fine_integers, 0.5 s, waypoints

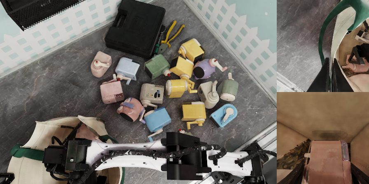R 166 172 87, -62 44 -65, -62 -78 6, 77. L 333 292 193, 13 -47 -87, -47 -80 36, 3. Camera 160 1 820, 29 -18 -94, -53 -85 0
16587,17190,8704,-25097,9140,11806,7692,33270,29185,19316,26057,-6186,3305,341

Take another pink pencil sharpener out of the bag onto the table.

18864,16885,13194,-23948,10343,11380,7044,33670,29107,19631,26093,-6299,3661,0
